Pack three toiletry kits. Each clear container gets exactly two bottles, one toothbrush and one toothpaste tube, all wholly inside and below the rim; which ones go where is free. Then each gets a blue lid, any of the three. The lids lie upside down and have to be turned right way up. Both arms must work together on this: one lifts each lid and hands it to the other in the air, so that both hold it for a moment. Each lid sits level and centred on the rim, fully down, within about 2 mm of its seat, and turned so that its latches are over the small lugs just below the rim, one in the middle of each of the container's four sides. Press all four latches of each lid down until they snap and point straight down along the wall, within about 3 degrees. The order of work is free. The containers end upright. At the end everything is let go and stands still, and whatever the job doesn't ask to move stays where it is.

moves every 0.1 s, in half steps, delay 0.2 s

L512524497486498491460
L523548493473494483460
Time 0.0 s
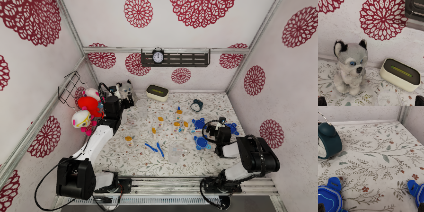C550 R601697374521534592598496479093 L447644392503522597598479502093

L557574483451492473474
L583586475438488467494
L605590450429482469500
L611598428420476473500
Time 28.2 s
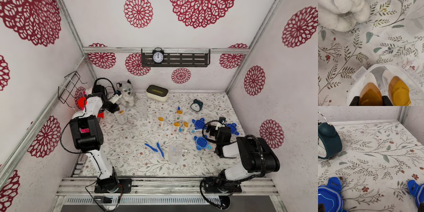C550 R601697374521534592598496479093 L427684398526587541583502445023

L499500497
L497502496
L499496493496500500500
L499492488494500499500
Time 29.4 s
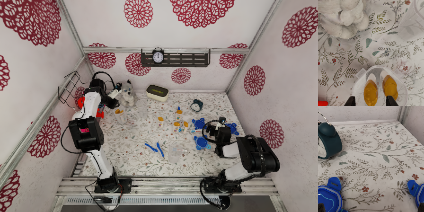C550 R601697374521534592598496479093 L429673399526587542581503442032

L632500502499548493500
L655502500499556493500
L672510490497562492500
L679520480493564492500
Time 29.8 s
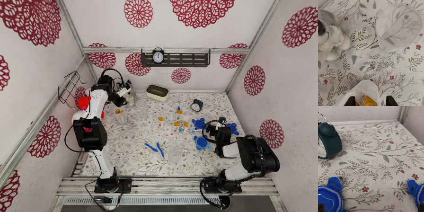C550 R601697374521534592598496479093 L446667400534585540568507427032

L678528464490564493500
L675532456490564493500
L670538439487564494500
L667542431487564494500
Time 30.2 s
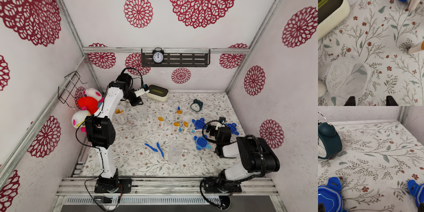C550 R601697374521534592598496479093 L472666398546584530543508410032

L660548418485562495500
L654554411482560496500
L635554411481554498500
L618554414481548498500
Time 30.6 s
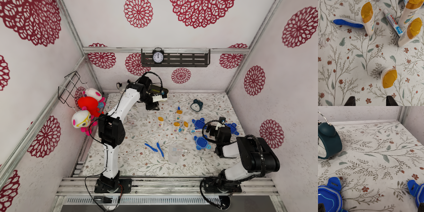C550 R601697374521534592598496479093 L501668388554583512510507401032

L580546434483532499500
L553540454485522499500
L524532476487510500500
L509530491488504501500
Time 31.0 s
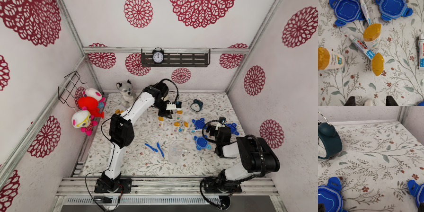C550 R601697374521534592598496479093 L523673373555583492481504402032

L503530495488502503500
L502528496488502503500
L502528496488500503500
L502530496488500503500
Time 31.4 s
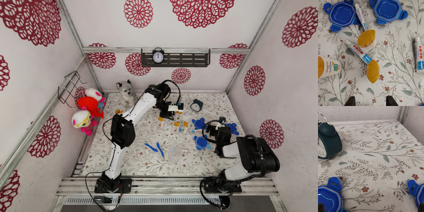C550 R601697374521534592598496479093 L525673372555583491479504402032

L501528494488500501500
L500518496491500500500
L500506496
hold
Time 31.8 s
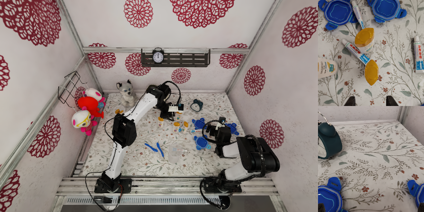C550 R601697374521534592598496479093 L525676372554583488478500402032

hold
hold
hold
L499504502
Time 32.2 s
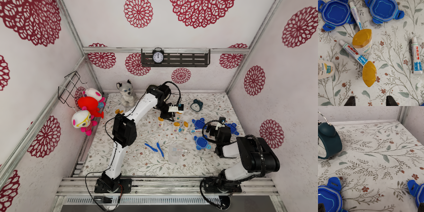C550 R601697374521534592598496479093 L525677371555582486478498402032

L499504502
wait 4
L502506505503500499517
L507510508504500500517
L515522509505500498509
L524530511507502499500
L531544506505502498500
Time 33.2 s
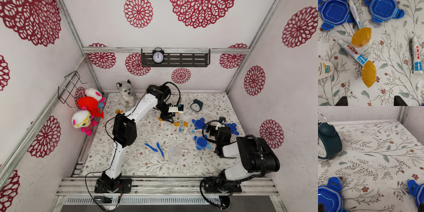C550 R601697374521534592598496479093 L526678371555582486478498402048

L533550505505502498500
L536548499
L536542499504502500500
L530530501
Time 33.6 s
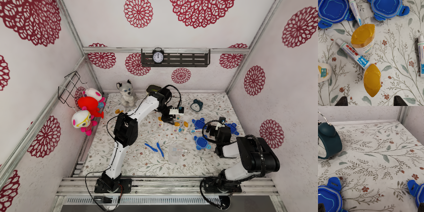C550 R601697374521534592598496479093 L528685371555582485478497403048

L524524500
L516518499504500502500
L512514497
L509506500
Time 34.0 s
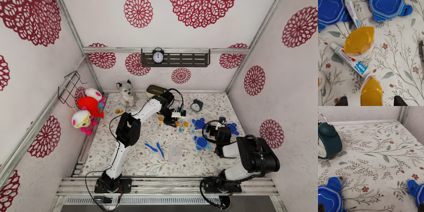C550 R601697374521534592598496479093 L531691370555582484477497403048

L508504502
L508500502
L508500502
L506500501
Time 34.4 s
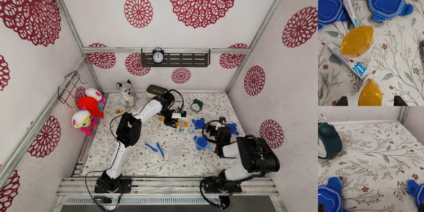C550 R601697374521534592598496479093 L531692370554582484477496403048

L506500501
L506500501
hold
hold
L498498504
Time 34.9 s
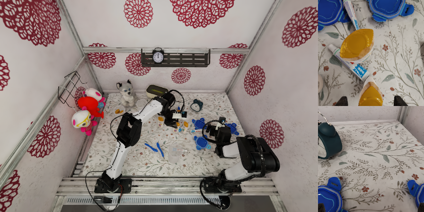C550 R601697374521534592598496479093 L532692370554583485476497403048

hold
hold
hold
hold
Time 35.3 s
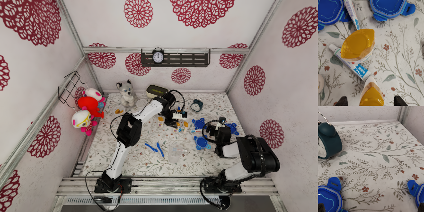C550 R601697374521534592598496479093 L533693370554583485477498403048

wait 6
L501498498500502500495
L500498500500502500495
L500496500500500500492
L500496500500500500492
L501498498500500500492
L500498500500500500492
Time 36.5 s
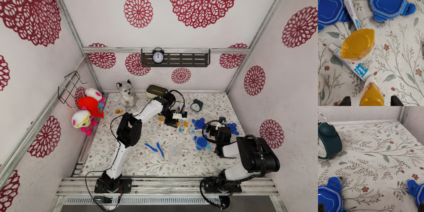C550 R601697374521534592598496479093 L533693370554583485477498403040

L500498500500500500492
L500498500500500500492
L500498500500500500492
L500496500500500500492
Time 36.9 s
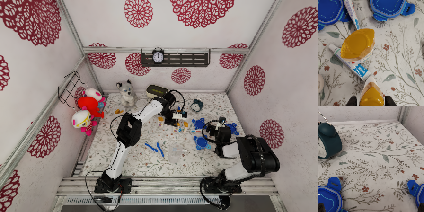C550 R601697374521534592598496479093 L533693370554583485477498403028

L502496501500500500492
L502498501500500500495
L501498503501500498495
L501500503500500500506
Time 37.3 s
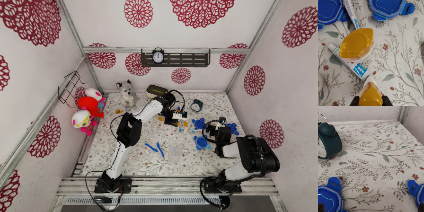C550 R601697374521534592598496479093 L532692370553583485477498403022

L502502501
hold
L500504500
L500504500
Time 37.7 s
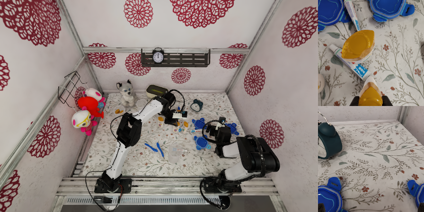C550 R601697374521534592598496479093 L533692370554583485477498403022

L500504500
L500504500
hold
hold
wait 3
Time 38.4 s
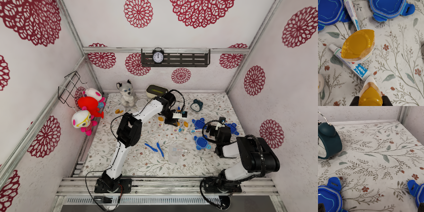C550 R601697374521534592598496479093 L533692370553583485477498403022

L497494496
L494488493496500503500
L493472497
L490456502497498501500
L490450513503496499500
L486454516503494499500
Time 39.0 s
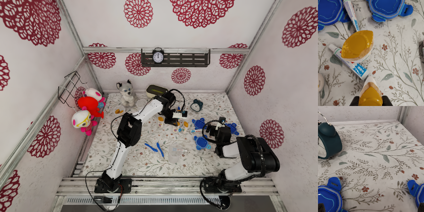C550 R601697374521534592598496479093 L533690370553583485477497403022

L478458527504490497500
L474460536506486496500
L464456547506480496500
L458446556508476497500
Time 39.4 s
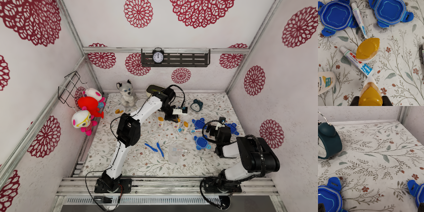C550 R601697374521534592598496479093 L532683373555583488478500402022

L449422567511470494500
L438412575514464493500
L424404577511454494500
L413392576511448494500
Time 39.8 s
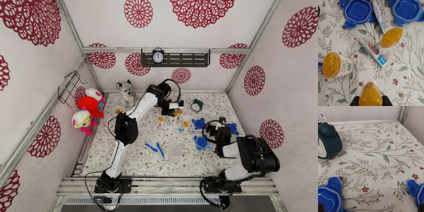C550 R601697374521534592598496479093 L526677382557582497490504401022

L398374576511436494500
L386364574510428493500
L365370567503416493500
L351378563499406493500
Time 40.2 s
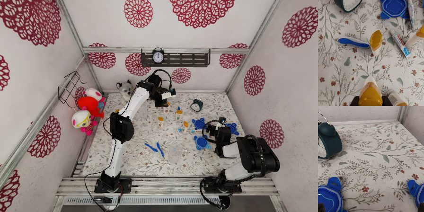C550 R601697374521534592598496479093 L513667396557581515516507402022

L346412549492404494500
L349434539488406492500
L373468526487420494500
L394480519489434495500
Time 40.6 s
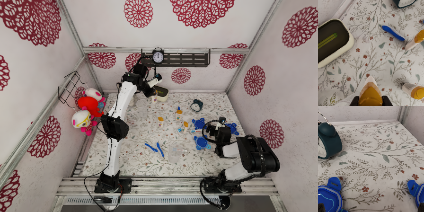C550 R601697374521534592598496479093 L491653408547580537557505418022

L427482510497454496500
L451486501501468498500
L471486495504482500500
L482478496509490500500
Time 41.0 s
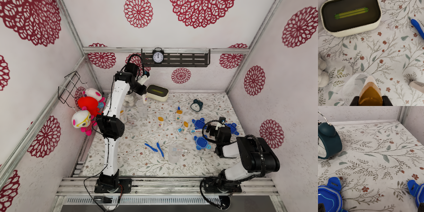C550 R601697374521534592598496479093 L476656411535584541579497438022

L488464501513494500500
L489458504514496498500
L489452506516496499500
L489452504516496499500
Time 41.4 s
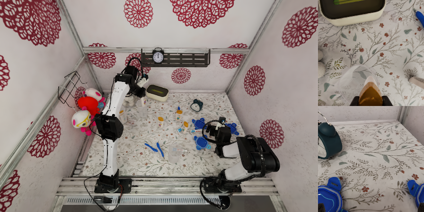C550 R601697374521534592598496479093 L475660410533586538581495442022

L489454504516496499500
L489454504516496499500
L491458505514496498500
L494472504510496498500
L496494505
